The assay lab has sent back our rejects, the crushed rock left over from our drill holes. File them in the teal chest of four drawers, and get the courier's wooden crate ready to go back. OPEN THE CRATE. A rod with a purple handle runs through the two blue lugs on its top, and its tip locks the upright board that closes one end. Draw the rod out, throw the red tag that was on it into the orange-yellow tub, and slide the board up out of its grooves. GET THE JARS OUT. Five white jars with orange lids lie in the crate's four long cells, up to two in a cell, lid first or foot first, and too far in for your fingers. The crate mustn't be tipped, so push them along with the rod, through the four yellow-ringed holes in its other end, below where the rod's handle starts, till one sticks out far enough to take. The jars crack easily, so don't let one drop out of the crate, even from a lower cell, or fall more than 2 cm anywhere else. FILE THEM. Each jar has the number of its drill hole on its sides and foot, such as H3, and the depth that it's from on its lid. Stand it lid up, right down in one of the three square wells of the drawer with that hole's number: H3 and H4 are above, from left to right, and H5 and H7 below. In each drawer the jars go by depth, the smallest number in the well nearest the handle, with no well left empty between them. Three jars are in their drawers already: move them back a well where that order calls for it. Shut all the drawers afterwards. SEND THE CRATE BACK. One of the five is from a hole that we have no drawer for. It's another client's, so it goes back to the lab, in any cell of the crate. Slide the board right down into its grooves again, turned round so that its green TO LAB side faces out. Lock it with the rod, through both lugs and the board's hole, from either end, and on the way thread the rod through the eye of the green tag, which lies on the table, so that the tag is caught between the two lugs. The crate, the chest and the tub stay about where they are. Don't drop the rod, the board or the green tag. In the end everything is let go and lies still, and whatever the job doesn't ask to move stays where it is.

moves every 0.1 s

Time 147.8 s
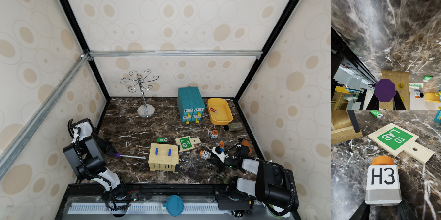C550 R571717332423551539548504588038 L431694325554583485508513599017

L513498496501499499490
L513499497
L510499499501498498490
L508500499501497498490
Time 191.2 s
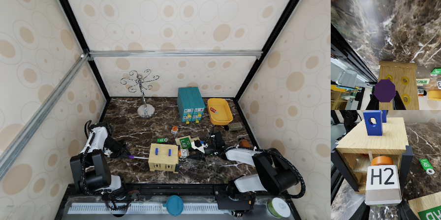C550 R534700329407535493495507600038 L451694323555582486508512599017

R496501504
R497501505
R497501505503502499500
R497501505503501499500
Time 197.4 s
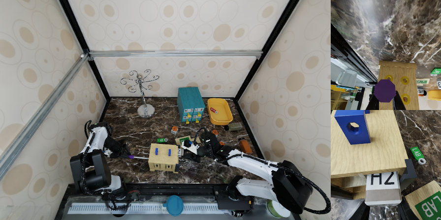C550 R528698329420558512517504598038 L451694323555582486508512599017

R493502501500493509500
R493501500500493508500
R495500499501494505500
R496500498501496503500
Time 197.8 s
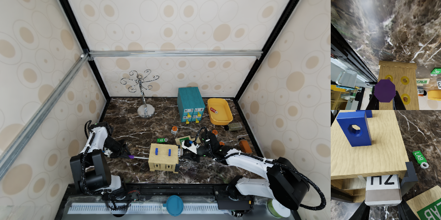C550 R527698329417554509514505599038 L451694323555582486508512599017

R497500498501496503500
R497500498501497503500
R497500498501497503500
R497499499501497502500
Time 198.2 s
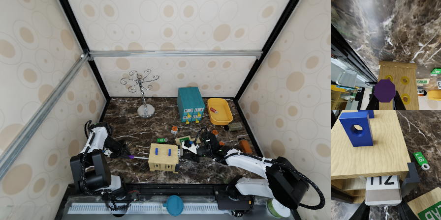C550 R526699329416553508512505599038 L451694323555582486508512599017

R498499499
hold
hold
hold
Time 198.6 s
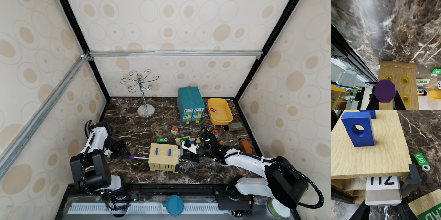C550 R526699329415552507511504599038 L451694323555582486508512599017

R499499500499500500514
R499499500499500500510
R500499500500500500506
R500498502
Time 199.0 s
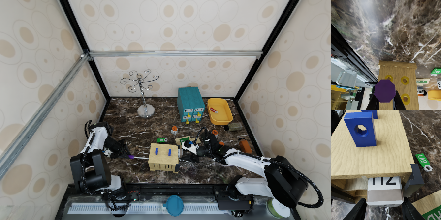C550 R526699328415552506510505599048 L451694323555582486508512599017

R500499502
R500499502
R500499502
R507495499500500501500
R514492496500498502500
R511483499505496509495
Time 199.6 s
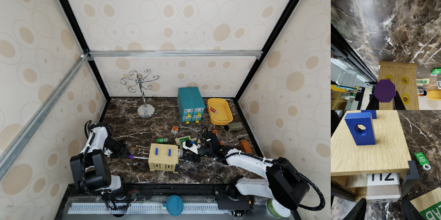C550 R528697329414551506510505599047 L451694323555582486508512599017

R505477502510495516495
R505497498505496515490
R507513495499498514490
R505512496498498510490
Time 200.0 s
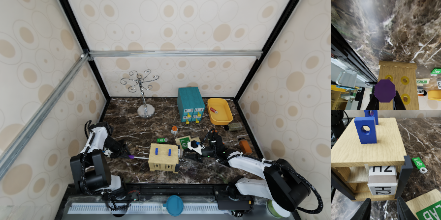C550 R531699328409542506509506599034 L451694323555582486508512599017

R501503498499499507490
R497490502503499506490
R497491502503499505490
R491491505504501503490
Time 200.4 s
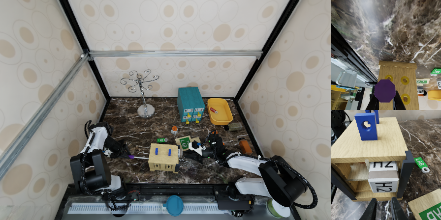C550 R531699328408538505508505600019 L451694323555582486508512599017

R483490510506503502491
R478490511506504502495
R475489513505504502500
R477489515504505502500
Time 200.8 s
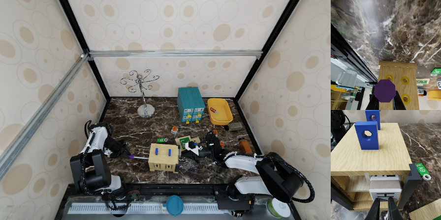C550 R525698328407537506507503600012 L451694323555582486508512599017

R477490514503504502500
R478494510502503501500
R478496507501502501500
R484496506
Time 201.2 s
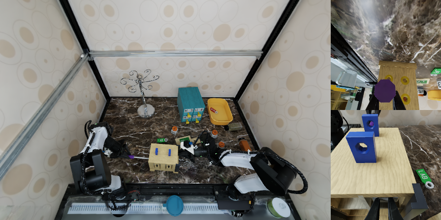C550 R519698329407537505507503600012 L451694323555582486508512599017

R490495507502502501500
R504499502500501500500
R513503497498499499500
R518506493497498499500
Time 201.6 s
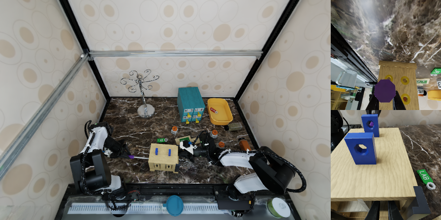C550 R520698329407537504507505600012 L451694323555582486508512599017

R520508489496496498500
R515508487497496498500
R513505491499497499500
R512503494501499500500
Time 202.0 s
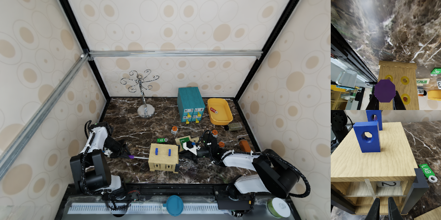C550 R524699327407537502505507600012 L451694323555582486508512599017

R513501498
R511500499502500500500
R511499500503501500500
R510500499
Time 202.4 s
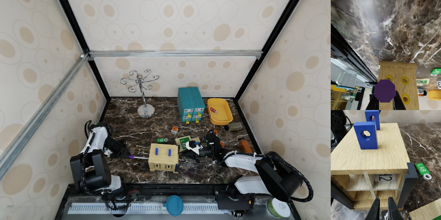C550 R527698329407536504506505600012 L451694323555582486508512599017

R510501499502501500500
R507502498
R505503496
R503503496
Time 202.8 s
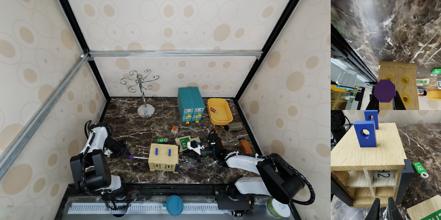C550 R528698329407536505507504600012 L451694323555582486508512599017

R502502497
R502502497
R502502497
R502502498
R501501499
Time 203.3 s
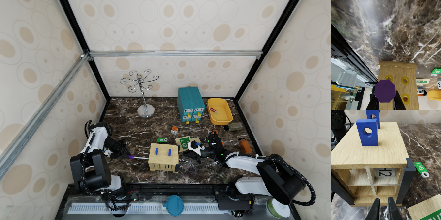C550 R529698328407536505507503600012 L451694323555582486508512599017

hold
hold
R510496489498501494540 L505500501501499500490
R520491479497502488540 L511500502
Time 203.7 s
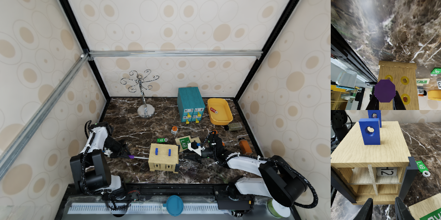C550 R530697326407537505507503600041 L452694323555582486508511599017

R525489474497503484531 L514500503501498501490
R514494473496502484511 L518500501500497500490
R503502474495500484506 L519500500500496500490
R498507480495500487500 L515500500500496500490
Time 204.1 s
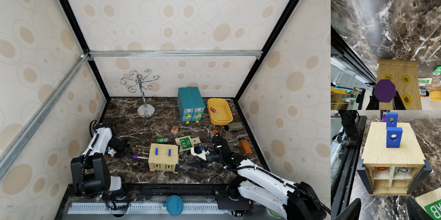C550 R534692317411546504505501600062 L457694323554583486510511599017

R500505492496502491500 L516500500500496500490
R501501503498504495500 L516500500500496500490
R499497506499504497500 L515500500500496500490
R498494507501503499500 L513500500500496500490
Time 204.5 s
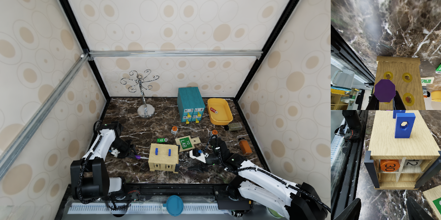C550 R535695315414552502505504600062 L461694323553584486509511599017

R497492507 L511500500500496500490
R497492506 L512500500500497499490
R497493505 L510500500
R498497503 L509500499
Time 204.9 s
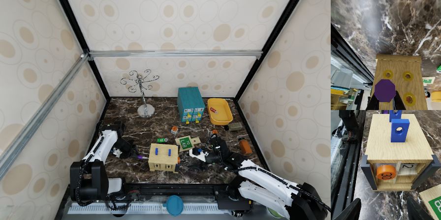C550 R534693316414551505507503600062 L464694323553584486508511599017

L509500498499498499490
L510500497499499499490
L508500498
L505500498
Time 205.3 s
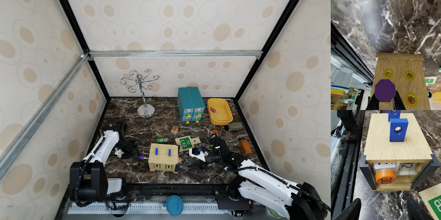C550 R534693317415552505508503600062 L466694322553584486509511599017

L503500498
L503500499
L503500499
L503500499
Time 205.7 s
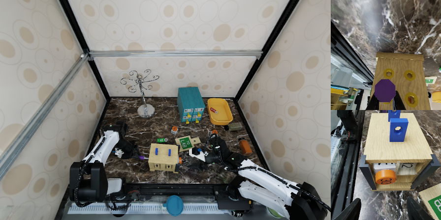C550 R534693317415552505508503600062 L466694322553584486508512599017

L502500499
hold
hold
hold
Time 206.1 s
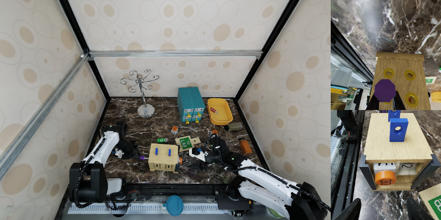C550 R534693317415552505508503600062 L467694322553583486507512599017

hold
R492504501
R487507502
R484509503
R487508506
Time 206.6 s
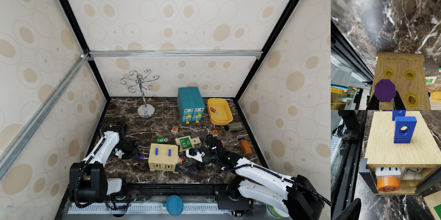C550 R530695316415553502505504600062 L467694322554583486507512599017

R489506506501503501500
R492507505
R494507504
R495508503
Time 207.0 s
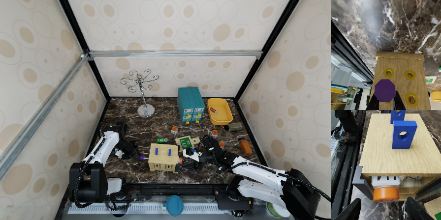C550 R527696317415552503506503600062 L467694322554583486507512599017

R495509503
R495510502
R497509501
R500507501
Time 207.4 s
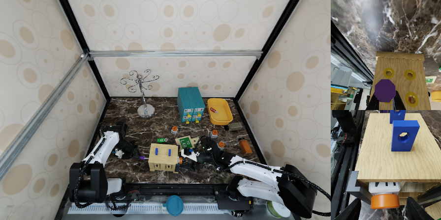C550 R524697318415552503506503600062 L467694322554583486507512599017

R502506501
R503506500
R503507500500501499495
R503506500500501499495
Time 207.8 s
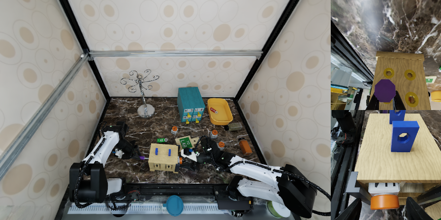C550 R524697318414552504506503600061 L467694322554583486507512599017

R503506500500501499490
R503506500499501499490
R502505500499501499490
R501503500499500499490
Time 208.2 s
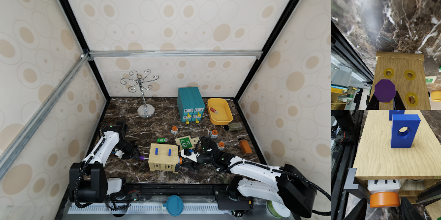C550 R525698318415552505507503600045 L467694322554583486507512599017

R501501500500500500490
R501500500500500500490
R500500499500500500490
R500500499500500500490
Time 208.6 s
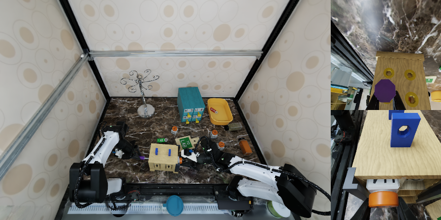C550 R525699318415552505507503600036 L467694322554583486507512599017

R500500499500500500495
R501500500500500500495
R501500500500500500495
R501500500500500500505
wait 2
R513503491497497499500
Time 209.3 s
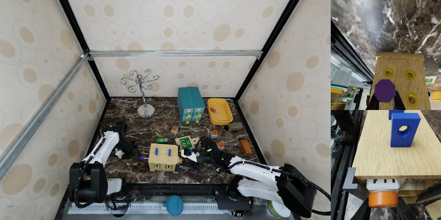C550 R525699318415552505507503600036 L467694322554583486507512599017

R526505483493494498500
R531507479491492497500
R532501486496495499500
R531495494501498502500
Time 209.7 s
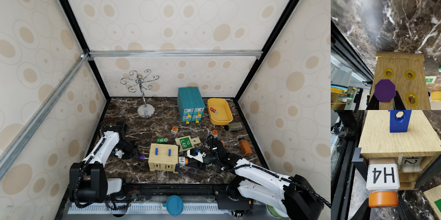C550 R534698317415553504508505600036 L467694322554583486507512599017

R522496494502498502500
R510496493501496502500
R508503491498495494500
R514508492496496487500
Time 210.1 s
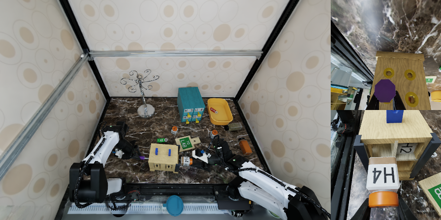C550 R540699316416555505509504599036 L467694322554583486507512599017

R519508494495497481500
R522507499496499478500
R524501504499499476500
R527498507500499474500
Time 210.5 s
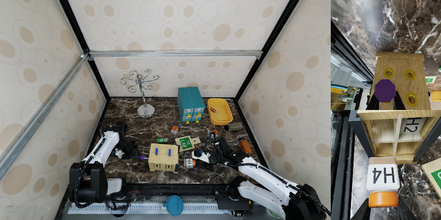C550 R545701316427569503509506599036 L467694322554583486507512599017

R527494510501498473500
R528492510502497473500
R528494507501496472500
R528494505500495471500
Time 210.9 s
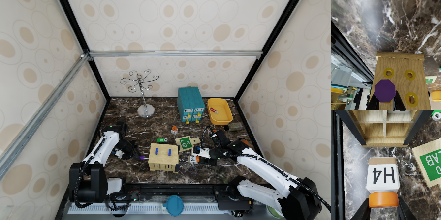C550 R553699321449586504510501600036 L467694322554583486507512599017

R529493505499495471500
R529492506498495471500
R530491506498495471500
R531491506498495471500
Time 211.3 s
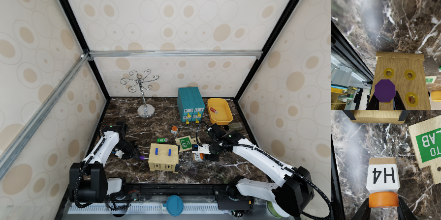C550 R559697325474596503507499600036 L467694322554583486507512599017

R531490506498496471500
R531489506498496470500
R530489508498496470500
R530489508498496470500
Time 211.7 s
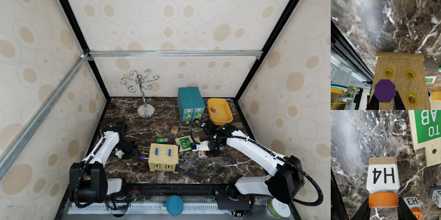C550 R566694330499600504503496600036 L467694322554583486507512599017

R531492510498498471500
R530493511499499471500
R530497511499499471500
R529500512500499470500
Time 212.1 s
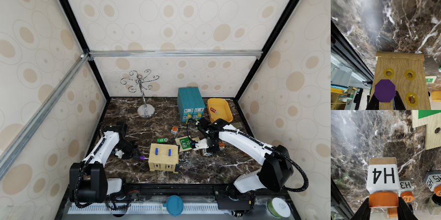C550 R572695334523597504501496600036 L467694322554583486507512599017

R526505513499499471500
R523508513499499473500
R518504510499499480500
R513504504499499486500
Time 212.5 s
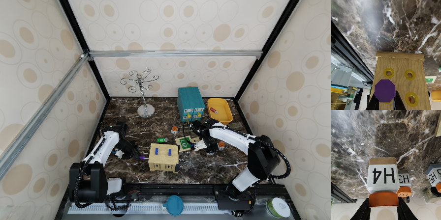C550 R577699338543590503500497600036 L467694322554583486507512599017

R509504500499499491500
R508507497497499492500
R508510494495499492500
R509510493495499493500
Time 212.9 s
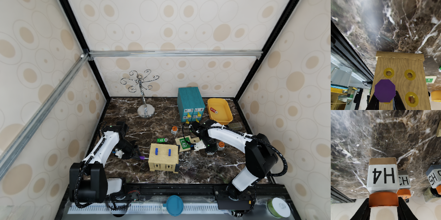C550 R578702338545589503501496600036 L467694322554583486507512599017

R508508493495498493500
R508507493495498493500
R507507494495499493500
R508506493495499493500
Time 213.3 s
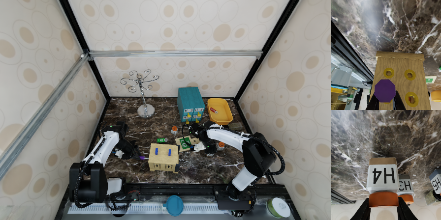C550 R578705338546589502500497600036 L467694322554583486507512599017

R508503494495499494500
R508500494496498494500
R507499494496498494500
R508499493495498494500
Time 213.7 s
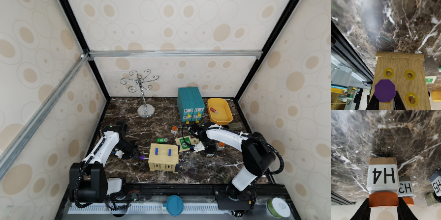C550 R578706338546589502501497600036 L467694322554583486507512599017

R508498493495498494500
R508498493495499494500
R507497494496499495500
R505497495497499497500
